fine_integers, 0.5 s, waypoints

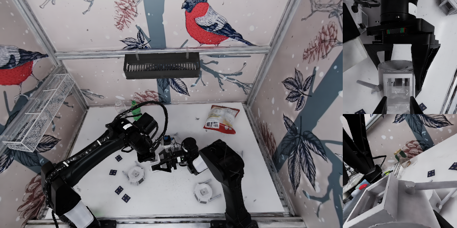R 255 36 124, -26 96 -1, 78 21 -59, 78. L 254 46 198, 6 -27 -96, -97 -26 1, 28. Camera -97 -62 895, 65 2 -76, 0 -100 -3
25468,3574,12427,-13210,-9119,-5248,7764,25413,4576,19835,23379,-17924,3230,2767

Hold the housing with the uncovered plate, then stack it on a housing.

25471,3575,12448,-13212,-9118,-5244,6580,25484,4560,18845,23158,-17481,3679,2302
